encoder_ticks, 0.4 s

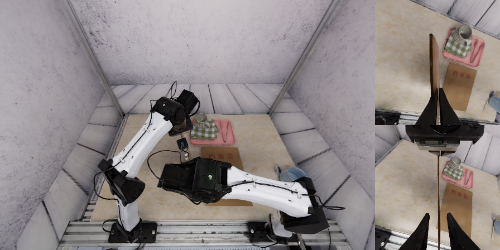R joints 80 107 116 -82 44 51, 190 52 295, 73 7 -68, 27 -94 19, 30. L joints -36 109 126 -84 -13 -51, 362 93 286, 44 -3 -90, 27 -95 17, 1. Camera -61 60 802, 66 0 -75, 0 -100 -1
2957,3261,3365,1111,2550,2626,30,1641,3291,3481,1093,1897,1469,1

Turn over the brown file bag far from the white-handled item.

2933,3230,3250,1220,2544,2594,30,1641,3291,3481,1093,1897,1469,0
